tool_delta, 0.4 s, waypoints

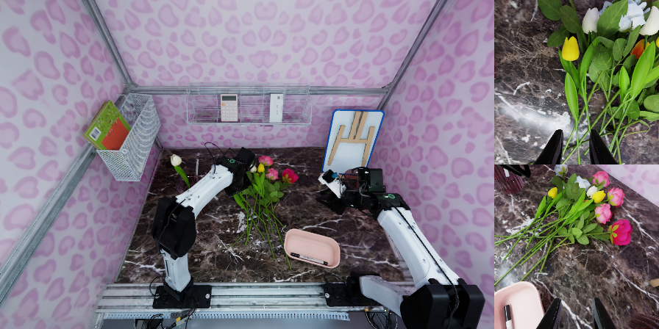R 271 671 395, -59 65 48, 64 1 77, 28. L -49 737 474, -2 95 32, 89 -13 43, 27. Camera 885, -1 77 63, 100 1 0

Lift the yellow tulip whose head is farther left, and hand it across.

R500500500500500500499 L481510529506470495501
